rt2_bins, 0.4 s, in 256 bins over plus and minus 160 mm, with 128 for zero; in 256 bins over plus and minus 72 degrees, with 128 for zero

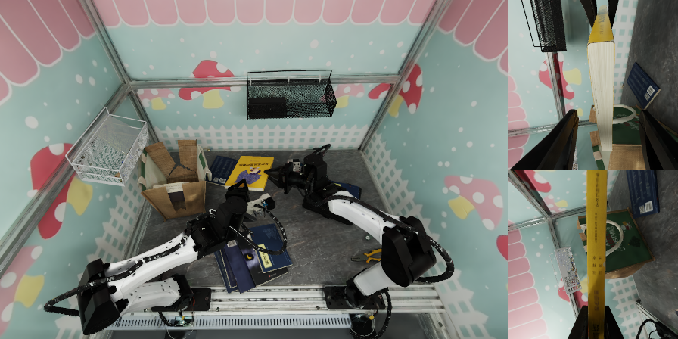R 367 -7 267, 45 86 -24, -30 -11 -95, 13. L 288 80 279, 94 -21 -27, -29 -9 -95, 55. Camera -129 47 890, 64 0 -77, -1 -100 0

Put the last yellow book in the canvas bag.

0 128 128 127 128 128 128 255 134 127 126 128 129 128 255
